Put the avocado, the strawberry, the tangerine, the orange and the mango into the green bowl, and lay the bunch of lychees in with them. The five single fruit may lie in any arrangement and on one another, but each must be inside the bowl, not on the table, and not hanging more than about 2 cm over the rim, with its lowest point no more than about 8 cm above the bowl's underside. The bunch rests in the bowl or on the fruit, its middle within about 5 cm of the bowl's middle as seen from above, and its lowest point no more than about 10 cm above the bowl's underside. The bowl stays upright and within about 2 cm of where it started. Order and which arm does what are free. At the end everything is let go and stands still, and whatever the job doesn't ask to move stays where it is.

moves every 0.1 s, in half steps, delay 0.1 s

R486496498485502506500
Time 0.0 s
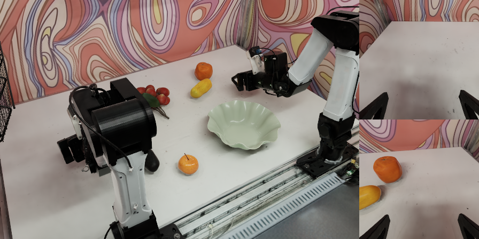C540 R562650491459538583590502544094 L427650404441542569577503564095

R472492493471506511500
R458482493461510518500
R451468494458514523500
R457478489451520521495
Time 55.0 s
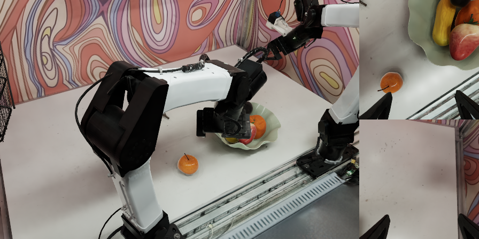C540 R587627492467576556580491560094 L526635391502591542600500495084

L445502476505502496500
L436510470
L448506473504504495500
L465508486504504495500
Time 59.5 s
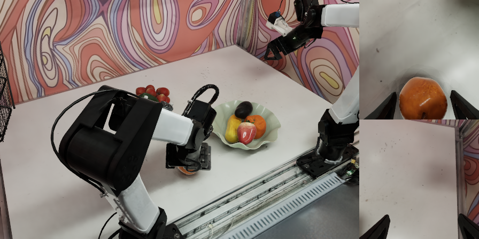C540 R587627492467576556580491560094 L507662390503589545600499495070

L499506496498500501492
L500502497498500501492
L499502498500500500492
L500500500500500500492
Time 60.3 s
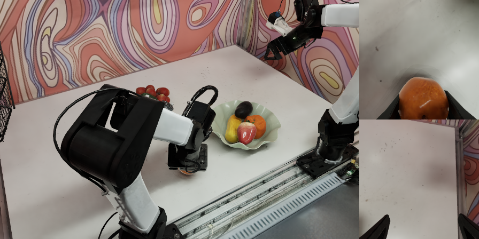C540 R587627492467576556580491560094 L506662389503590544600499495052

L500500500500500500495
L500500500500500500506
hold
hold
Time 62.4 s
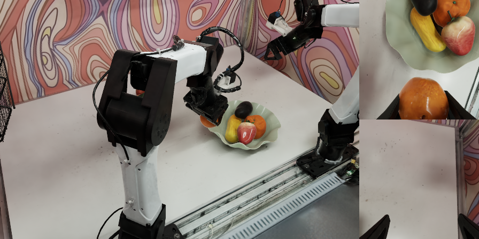C540 R587627492467576556580491560094 L524635409525593526570501428052

L559490544503560490500
L559500544505560489500
L550522535503556488500
L543536528503550488500
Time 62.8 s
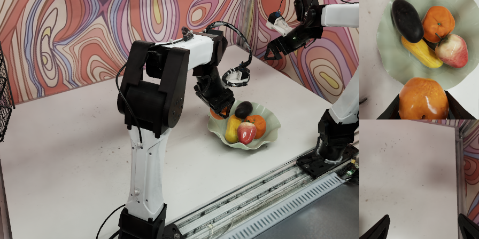C540 R587627492467576556580491560094 L532636418533592519547501412052

L530526518505536489500
L525520517506524488500
L521512515507514490500
L517518513505508489500
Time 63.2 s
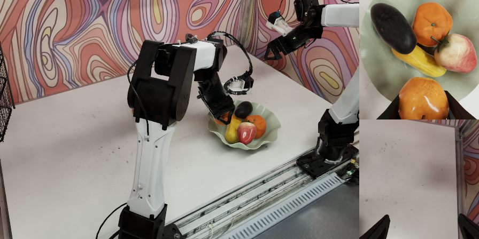C540 R587627492467576556580491560094 L535643421537592513532500405052

L514528505501504492500
L510522500498502494500
L508516501498502494500
L510512503500502493500
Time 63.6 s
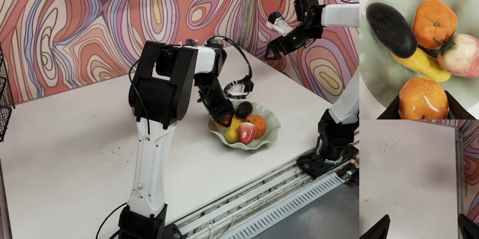C540 R587627492467576556580491560094 L536647421538591514531502405052

L508516501500502493500
L508520497498502494500
L509520499498502494500
L508514501498502494500
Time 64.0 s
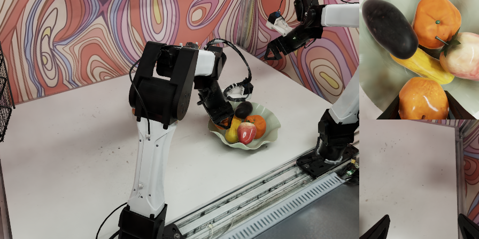C540 R587627492467576556580491560094 L536649422538591515531502405052

L508510501498502494526
L509504499498502494526
L508502497498502494516
L506502495496502495500
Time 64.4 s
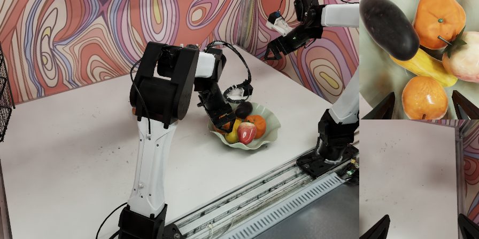C540 R587627492467576556580491560094 L536651422539591515531503405077

L506500495496502495500
L505500496496502495500
L503500498
hold
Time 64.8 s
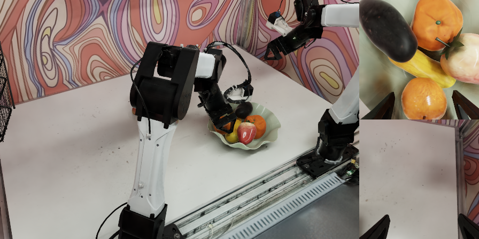C540 R587627492467576556580491560094 L537651422540590514530501405077

hold
hold
hold
L489452495
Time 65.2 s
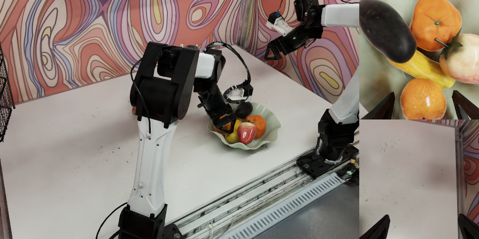C540 R587627492467576556580491560094 L537651422541590513530500405077

L480406493
L462370498502498499500
L450348499505496496500
L431380504505492496495
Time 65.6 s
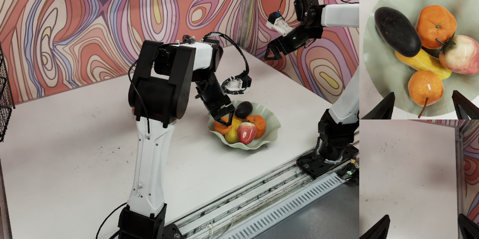C540 R587627492467576556580491560094 L534642423541590513531500405077

L421420508505492496495
L419458515503492498500
L443474510
L448472521506496498495
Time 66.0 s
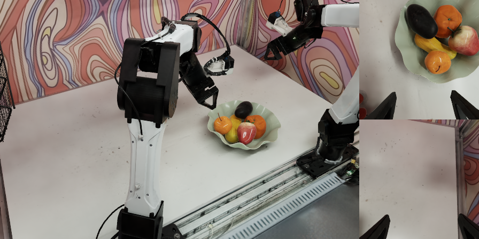C540 R587627492467576556580491560094 L520632427541590517537500407073

L447474529508496497495
L436480537509494496500
L446488532506494498500
L445496530506494498495
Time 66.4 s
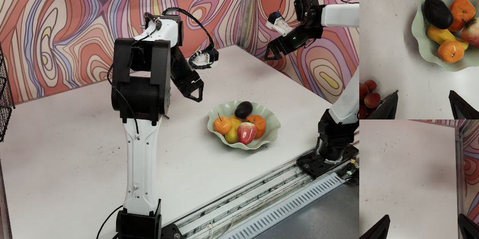C540 R587627492467576556580491560094 L510629432541588522542503409068

L448496533506494498495
L438492540508494497500
L449490535508494497500
L446492535508494497495
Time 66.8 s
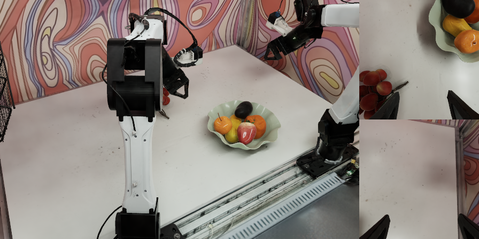C540 R587627492467576556580491560094 L500630437541588526546504412064

L447492536508494497495
L439492545508494497500
L450494534506494498500
L446498532506494498495
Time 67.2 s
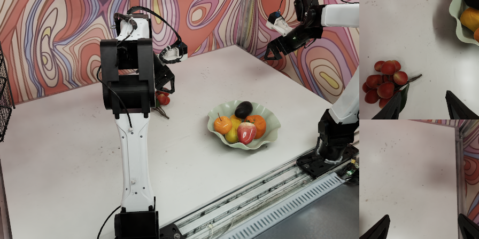C540 R587627492467576556580491560094 L490630444540586530551506414060

L449498532506494498495
L445496540509494499500
L452496535506494498500
L464506529506494498500
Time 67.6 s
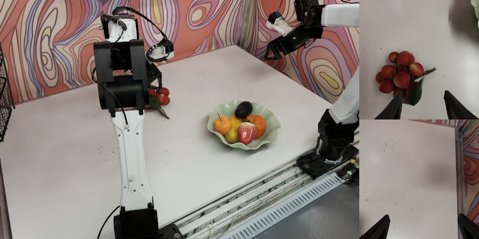C540 R587627492467576556580491560094 L480632449539585534555508417055

L479510525506496498500
L488512524506498498500
L489512525506498498500
L488510524507496500500
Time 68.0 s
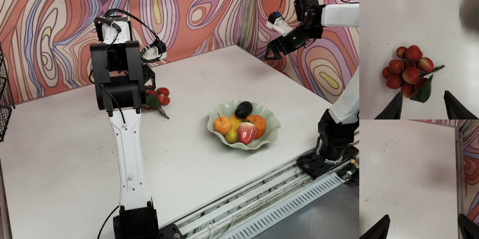C540 R587627492467576556580491560094 L476634452539585536557508418055

L488504524507496500500
L491498524508496501500
L491504521507496500500
L491504521507496500500
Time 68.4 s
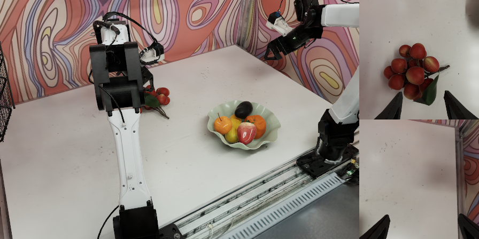C540 R587627492467576556580491560094 L474637454538584537558509419055

L490502520506496501500
L493500515
L497498512
L498494511
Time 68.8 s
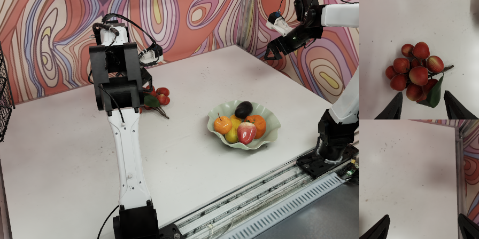C540 R587627492467576556580491560094 L473638455538584538558510419055

L498490511
L498488511504496499500
L498488511
L497490510
L499492508
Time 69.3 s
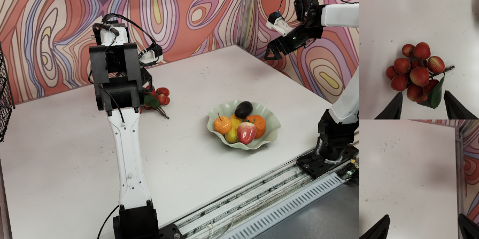C540 R587627492467576556580491560094 L473638456538584539559510420055

L500496503
hold
hold
hold
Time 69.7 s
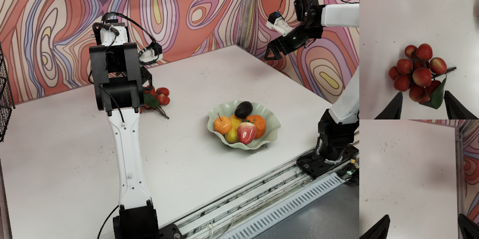C540 R587627492467576556580491560094 L473637457538584540560511421055

L508520507
L512538513
L516550515499498498500
L515562511
L519556506493500498500
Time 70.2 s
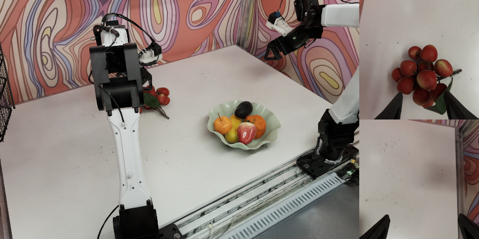C540 R587627492467576556580491560094 L473640459537583542561513422055

L518546504
L517538503
L516536501
L516538498
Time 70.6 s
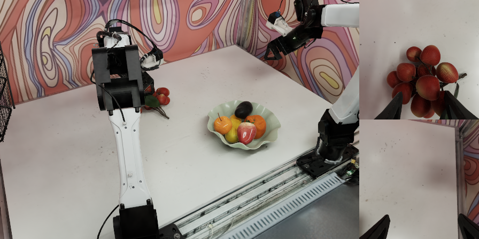C540 R587627492467576556580491560094 L474644461538582542562512422055

L515538497
L515538494
L515538497
L515534494496500501495
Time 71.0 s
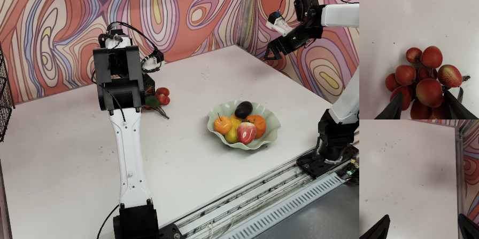C540 R587627492467576556580491560094 L474646462538582543562512422055

L512530493496502501495
L511524492494502502492
L510516493496502501492
L510516493496502501492
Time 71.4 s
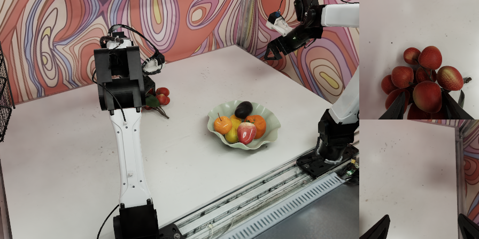C540 R587627492467576556580491560094 L475648462538582542562511422047

L508516494496502501492
L508516494496502501492
L505516494497500502492
L501514494497500502492
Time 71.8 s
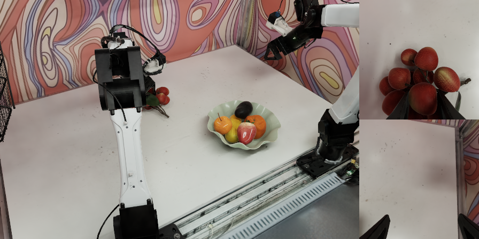C540 R587627492467576556580491560094 L476649462538582542561511422035

L498510494497500502492
L498504497498498501492
L498504497498498501492
L498504497498498501492
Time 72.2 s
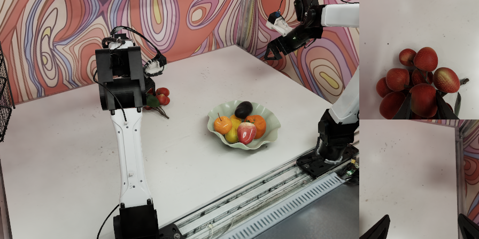C540 R587627492467576556580491560094 L477650461538583541561511422028

L498504497498500501495
L498504497498500501495
L498502497498500501506
L498504497
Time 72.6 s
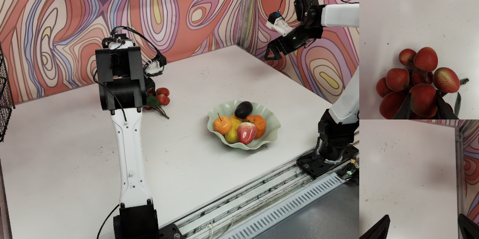C540 R587627492467576556580491560094 L477650461538583541561511422027

L498504497
L498504497
L498504497
L498502497
L498502497
L498502497
L498502497
L498502497
L498502497
L498502497
L498502497
L498468497
L498434497497498502500
L509390491499492508500
L521350492504488512500
L556340479510484510500
L554356483515488507500
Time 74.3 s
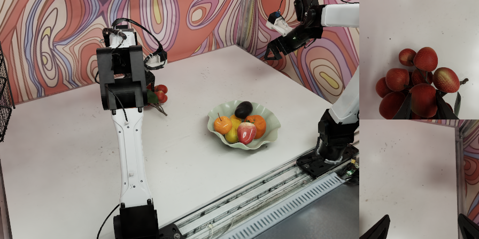C540 R587627492467576556580491560094 L477643459531588537564510423027

L568346475521484505500
L567372473521482502500
L572400467517480500500
L580410471519480499500
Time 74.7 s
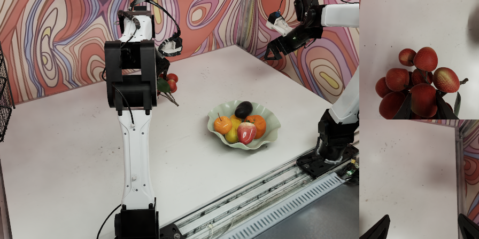C540 R587627492467576556580491560094 L487629453523589539567515427027

L563416491523484498500
L561418495526482496500
L562420494528480494500
L572420487528480494500
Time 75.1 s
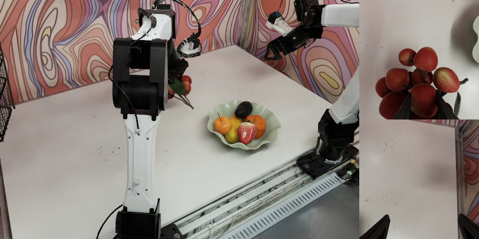C540 R587627492467576556580491560094 L498627446518590540570517431027

L565418497528484494500
L569416499529484492500
L566420496527480493500
L574426486524478492500
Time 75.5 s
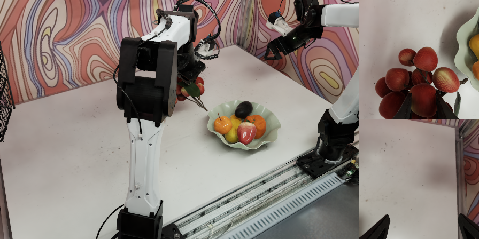C540 R587627492467576556580491560094 L508625441512590543574520436027

L566426492526482491500
L566424489525482489500
L565426487523480491500
L574424483524478492500
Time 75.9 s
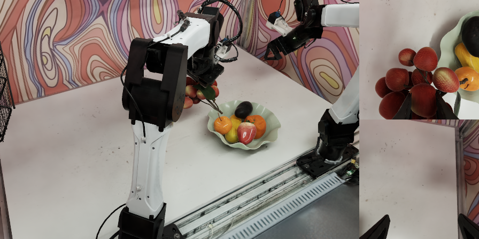C540 R587627492467576556580491560094 L519624436508589545577523440027

L564426486521484492500
L565424484520482490500
L565422487521480492500
L574426483521478492500
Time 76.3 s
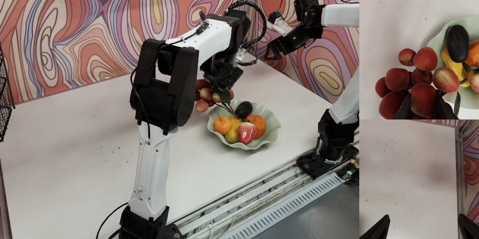C540 R587627492467576556580491560094 L530622431503588548579527445027

L567444486517482493500
L566462482514482495500
L563472481513480498500
L572468480514480499500
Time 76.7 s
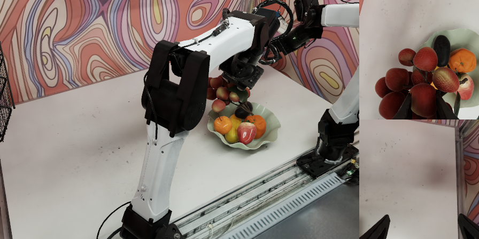C540 R587627492467576556580491560094 L541618426498586551581531451027

L563466484515484497500
L560476484516484495500
L550488483515482497500
L551492488516484495500
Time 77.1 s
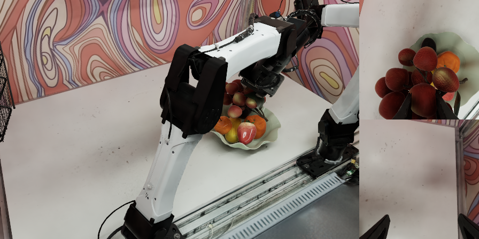C540 R587627492467576556580491560094 L551619420492584553582536455027

L544502495515488494500
L530504500513490491500
L517504510513490491500
L515504514512492489500
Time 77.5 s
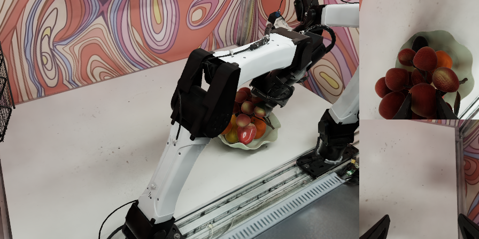C540 R587627492467576556580491560094 L556624417488583555582540458027

L516492518513494488500
L517488517512496486500
L517486517512496486500
L518488514511496487500
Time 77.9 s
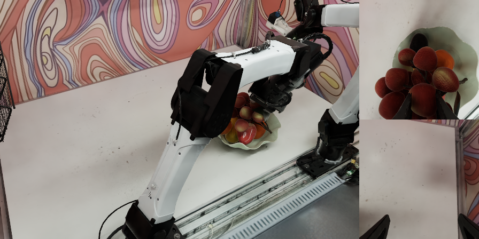C540 R587627492467576556580491560094 L556629417486583555582540460027

L516486515511496487500
L516486515511498487500
L515488514511498487500
L517484513511498487523
